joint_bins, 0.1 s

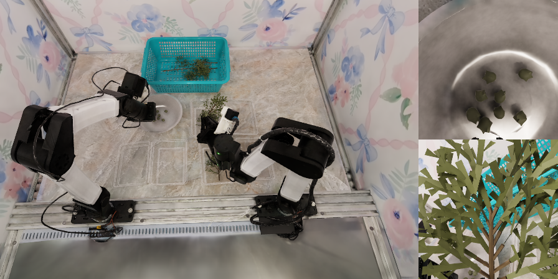R joints 60 97 20 71 40 43, 278 -44 137, 94 33 -8, 20 -74 -64, 7. L joints -20 95 56 -25 1 -16, 351 168 55, 39 -19 -90, -11 -98 16, 13. Camera -169 -39 838, 46 -2 -89, -4 -100 0

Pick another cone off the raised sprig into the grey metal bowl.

128 128 128 128 128 128 0 128 129 128 129 128 129 0
